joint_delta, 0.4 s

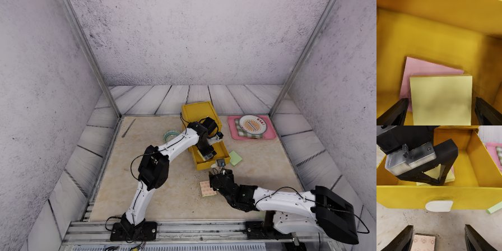R joints 63 71 28 0 41 30, 237 -87 115, 84 18 -52, 22 -97 2, 63. L joints -43 127 115 -61 7 20, 360 -46 114, 15 -28 -95, -88 -47 0, 84. Camera -124 61 884, 66 -1 -75, -1 -100 0

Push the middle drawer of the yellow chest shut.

R499499502501499498499 L500506565433499501499
